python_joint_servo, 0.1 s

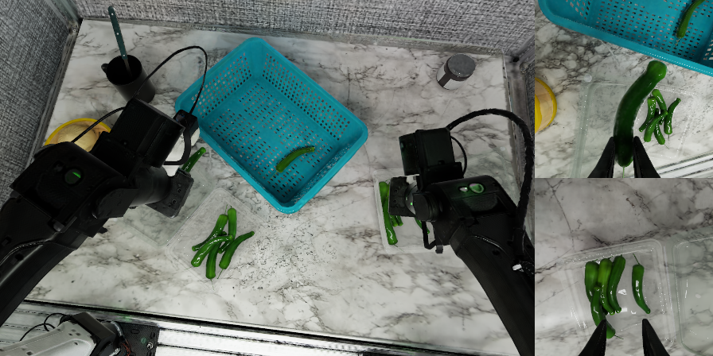R joints 15 91 68 -53 17 13, 333 -263 114, 30 -22 -93, -2 -97 22, 30. L joints -26 85 81 -68 -3 -4, 289 173 192, 29 -8 -95, -36 -93 -3, 16. Camera 148 -3 756, 28 3 -96, 11 -99 0
right.servo_j([0.264, 1.590, 1.194, -0.927, 0.292, 0.221])
right.gripper.move(0.030)
left.servo_j([-0.460, 1.488, 1.409, -1.192, -0.057, -0.078])
left.gripper.move(0.016)

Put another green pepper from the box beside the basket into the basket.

right.servo_j([0.174, 1.558, 1.112, -0.825, 0.258, 0.033])
left.servo_j([-0.409, 1.521, 1.561, -1.269, -0.004, 0.002])
left.gripper.move(0.014)
